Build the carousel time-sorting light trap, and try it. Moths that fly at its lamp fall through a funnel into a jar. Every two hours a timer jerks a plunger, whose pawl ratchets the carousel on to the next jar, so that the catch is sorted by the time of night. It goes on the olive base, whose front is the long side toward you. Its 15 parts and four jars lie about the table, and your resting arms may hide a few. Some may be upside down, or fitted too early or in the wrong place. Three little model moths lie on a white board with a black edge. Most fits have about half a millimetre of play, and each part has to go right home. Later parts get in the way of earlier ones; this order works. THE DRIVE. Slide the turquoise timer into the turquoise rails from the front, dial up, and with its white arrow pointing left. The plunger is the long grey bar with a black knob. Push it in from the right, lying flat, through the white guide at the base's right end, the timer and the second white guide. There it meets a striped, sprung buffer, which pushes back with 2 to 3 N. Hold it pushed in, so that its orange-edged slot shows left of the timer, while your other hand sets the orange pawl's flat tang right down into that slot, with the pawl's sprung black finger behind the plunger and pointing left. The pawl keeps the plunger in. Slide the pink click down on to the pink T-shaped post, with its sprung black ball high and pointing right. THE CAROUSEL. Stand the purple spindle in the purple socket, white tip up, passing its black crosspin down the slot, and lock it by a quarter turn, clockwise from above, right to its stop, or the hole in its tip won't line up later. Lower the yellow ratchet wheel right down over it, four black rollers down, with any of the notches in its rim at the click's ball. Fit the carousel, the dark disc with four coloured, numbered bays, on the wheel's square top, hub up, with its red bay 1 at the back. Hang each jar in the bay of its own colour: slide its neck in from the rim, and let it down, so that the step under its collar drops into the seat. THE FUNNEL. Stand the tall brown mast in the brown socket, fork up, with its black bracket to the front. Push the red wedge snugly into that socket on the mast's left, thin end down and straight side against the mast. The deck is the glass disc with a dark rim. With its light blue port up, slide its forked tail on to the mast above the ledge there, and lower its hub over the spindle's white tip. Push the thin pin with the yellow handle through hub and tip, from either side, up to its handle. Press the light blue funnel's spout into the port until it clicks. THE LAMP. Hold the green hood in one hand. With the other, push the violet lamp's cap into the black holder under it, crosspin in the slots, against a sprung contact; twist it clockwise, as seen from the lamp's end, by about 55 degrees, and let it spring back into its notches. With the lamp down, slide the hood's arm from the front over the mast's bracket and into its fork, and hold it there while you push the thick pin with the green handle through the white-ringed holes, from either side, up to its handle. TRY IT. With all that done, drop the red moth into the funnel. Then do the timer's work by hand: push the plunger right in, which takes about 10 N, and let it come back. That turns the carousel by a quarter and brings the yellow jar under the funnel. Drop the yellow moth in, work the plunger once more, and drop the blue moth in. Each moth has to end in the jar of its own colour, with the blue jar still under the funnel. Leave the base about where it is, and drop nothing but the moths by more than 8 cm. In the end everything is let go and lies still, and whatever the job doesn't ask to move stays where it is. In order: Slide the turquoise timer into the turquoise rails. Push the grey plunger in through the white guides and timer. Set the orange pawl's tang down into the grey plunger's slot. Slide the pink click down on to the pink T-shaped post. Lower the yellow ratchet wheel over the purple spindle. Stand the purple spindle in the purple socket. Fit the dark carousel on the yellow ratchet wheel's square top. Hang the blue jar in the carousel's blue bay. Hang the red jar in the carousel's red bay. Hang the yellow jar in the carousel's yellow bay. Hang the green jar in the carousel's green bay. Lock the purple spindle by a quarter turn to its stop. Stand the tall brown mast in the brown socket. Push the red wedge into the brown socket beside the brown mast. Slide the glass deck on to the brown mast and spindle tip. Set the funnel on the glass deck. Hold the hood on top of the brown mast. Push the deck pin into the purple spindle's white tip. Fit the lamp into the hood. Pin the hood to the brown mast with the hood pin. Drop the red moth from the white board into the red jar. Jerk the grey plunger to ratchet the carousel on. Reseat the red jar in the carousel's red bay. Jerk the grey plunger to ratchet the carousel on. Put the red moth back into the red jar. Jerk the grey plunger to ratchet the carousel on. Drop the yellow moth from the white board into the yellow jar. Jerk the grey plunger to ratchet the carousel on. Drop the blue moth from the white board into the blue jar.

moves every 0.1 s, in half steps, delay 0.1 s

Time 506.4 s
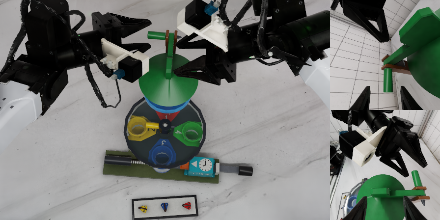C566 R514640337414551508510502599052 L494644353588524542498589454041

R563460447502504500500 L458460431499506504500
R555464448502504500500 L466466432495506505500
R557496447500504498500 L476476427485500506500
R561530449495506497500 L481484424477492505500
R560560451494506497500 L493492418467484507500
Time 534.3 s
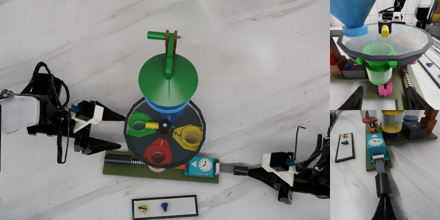C566 R553709303413542524527501596000 L481696322598519491491499400061

R463490511505500505500
R463490513505500505500
R465488513506500503500
R468486515508500503500
R471486512508502503500
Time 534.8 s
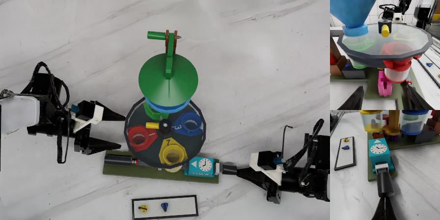C566 R547710303412542522526504596000 L481696322598519491491499400061

R480486513508502503500
R488486512510500503500
R506486511510500503500
R519486507512498502500
R535486505510498503500
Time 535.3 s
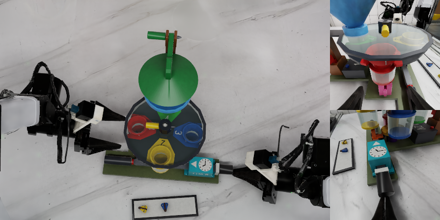C566 R547710303412542524528506596000 L481696322598519491491499400061

R538486501510496503500
R523488495508492503500
R516492486507490505500
R514492482505492505500
R514492484503494506500
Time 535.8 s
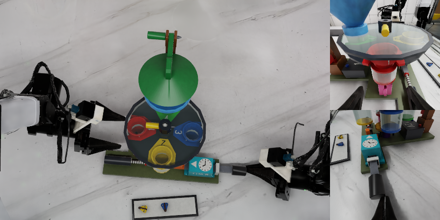C566 R555710305413543526529502596000 L481696322598519491491499400061

R512490486503494506500
R509492489505494505500
R509492491505496503500
R509494493
R512494498
